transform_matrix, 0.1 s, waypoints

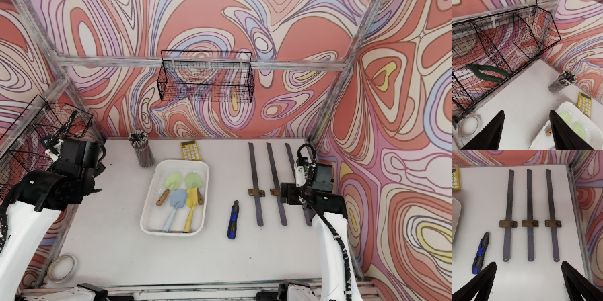R 308 -344 235, 61 -1 -79, -1 -100 0, 89. L 315 331 374, 65 53 -55, 69 -71 13, 64. Camera -77 -74 910, 64 -4 -76, -3 -100 3
right matrix: 0.791 -0.010 0.612 0.308 -0.006 -1.000 -0.008 -0.344 0.612 0.003 -0.791 0.235; gripper: 0.089
left matrix: 0.320 0.687 0.653 0.315 0.462 -0.715 0.525 0.331 0.827 0.134 -0.546 0.374; gripper: 0.064

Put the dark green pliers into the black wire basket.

right matrix: 0.793 -0.008 0.609 0.309 -0.004 -1.000 -0.007 -0.345 0.609 0.003 -0.793 0.236; gripper: 0.090
left matrix: 0.316 0.684 0.658 0.315 0.463 -0.716 0.522 0.330 0.828 0.140 -0.543 0.376; gripper: 0.065
